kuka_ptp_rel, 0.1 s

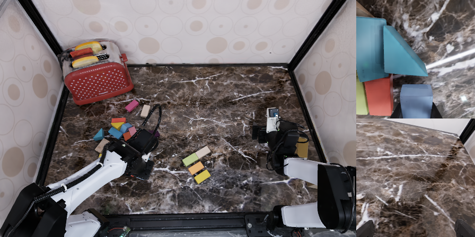R joints -4 88 22 37 3 -11, 376 -343 63, 86 -12 -49, -3 -98 19, 93. L joints -35 82 46 -48 0 -15, 197 164 41, 9 -6 -99, -36 -93 3, 28. Camera -13 44 836, 48 -2 -88, -2 -100 1

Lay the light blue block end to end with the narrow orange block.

L: PTP_REL {A1 -1.53, A2 1.60, A3 3.31, A4 -1.53, A5 -0.14, A6 -0.20}
L: GRIP(16.8)
